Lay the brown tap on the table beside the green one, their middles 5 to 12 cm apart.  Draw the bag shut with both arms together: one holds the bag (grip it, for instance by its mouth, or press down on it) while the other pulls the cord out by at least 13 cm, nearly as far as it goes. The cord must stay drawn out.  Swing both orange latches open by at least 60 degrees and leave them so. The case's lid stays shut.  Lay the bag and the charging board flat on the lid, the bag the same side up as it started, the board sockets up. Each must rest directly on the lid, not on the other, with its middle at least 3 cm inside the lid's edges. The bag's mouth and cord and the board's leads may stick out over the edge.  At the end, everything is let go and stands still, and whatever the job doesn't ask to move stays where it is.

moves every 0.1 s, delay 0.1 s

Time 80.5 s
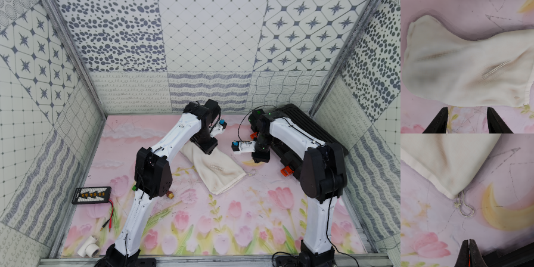C549 R560699382499600499518502598000 L506691393512599512564502423045

hold
hold
R502510499500501499540 L500514500498500502460
R503518498500501500540 L499527500496500504460
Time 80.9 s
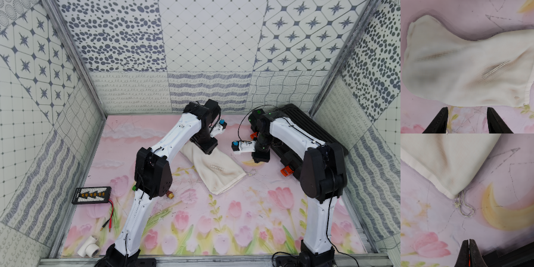C549 R560699382499600499518502598007 L506691393512599512564502423035

R503531497500501500540 L499542500494500507476
R504539496500501500527 L499555500491501509500
R503538499501501500519 L499559500490501510500
R502535502502501500507 L499549499493501507500
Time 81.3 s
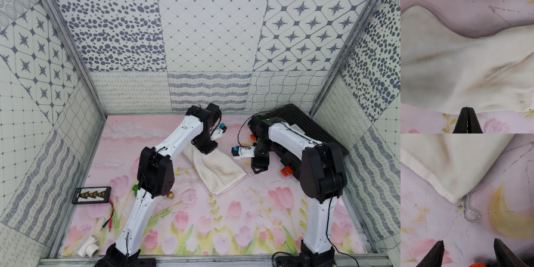C549 R561706380500600497518503598063 L506700393508599508564501423000

R501533504 L498534498497501504500
R502533503 L499524499
R503534502 L501521501
R503531500 L502518502
